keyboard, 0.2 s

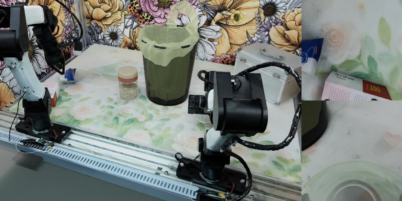R 207 602 832, 7 62 78, 100 -1 -9, 93. L -364 537 998, 16 97 16, 34 9 -93, 41. Camera 668, 0 57 82, 100 0 0

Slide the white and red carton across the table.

L> a23 f12 w1 k2 e5 j3 x1
